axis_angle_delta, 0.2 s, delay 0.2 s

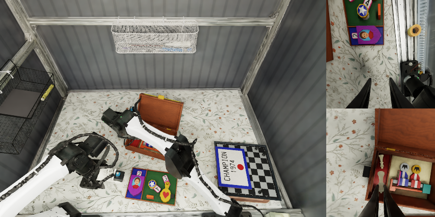R 376 89 91, 46 -8 -89, -15 -99 1, 12. L 127 181 133, -4 -20 -98, -99 17 1, 39. Camera -122 -49 882, 63 -1 -77, -2 -100 0

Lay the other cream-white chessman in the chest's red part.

right position: -0.4 -0.3 -3.2; rotation: 0.15 -0.99 0.08 0.9; gripper: 0.9
left position: 0.0 0.0 0.0; rotation: -0.70 0.68 -0.22 0.1; gripper: 3.9
